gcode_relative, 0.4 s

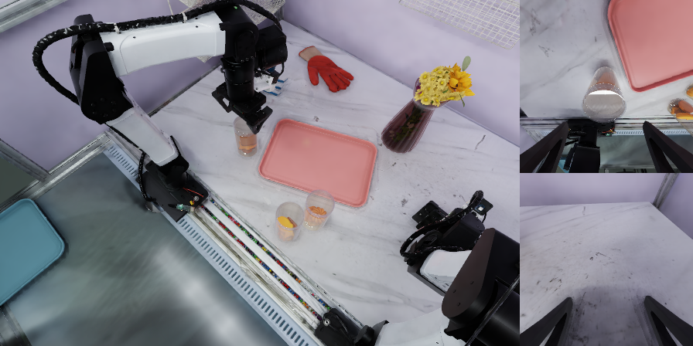R 393 -307 22, 84 -13 -52, -13 -99 3, 94. L 206 231 154, -3 1 -100, -3 -100 -1, 94. Camera -89 -114 716, 33 33 -88, 68 -73 -2

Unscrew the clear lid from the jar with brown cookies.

T2 G91 G1 X2.8 Y0.0 Z-13.9
